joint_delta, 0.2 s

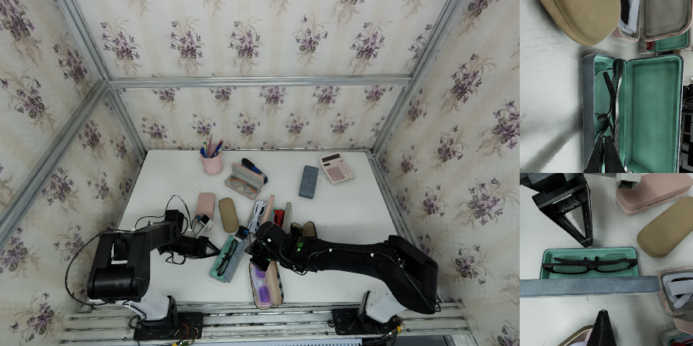R joints 60 92 49 -3 -3 -3, 198 63 90, 31 64 -71, 90 -44 0, 0. L joints 2 92 36 -34 53 15, 220 175 37, 3 -80 -60, -25 -59 77, 0. Camera -131 40 888, 64 -2 -77, -3 -100 1

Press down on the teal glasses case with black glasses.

R500521496513502505500 L495513478550500485500
